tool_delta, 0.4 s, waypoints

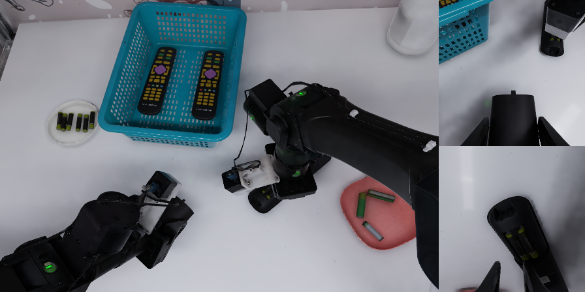R 102 679 272, 2 100 -4, -17 4 98, 24. L -111 648 209, 48 67 56, 76 0 -65, 50. Camera 724, -3 88 47, 100 3 0

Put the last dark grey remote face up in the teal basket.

R462502482499502599548 L499500500500500500497
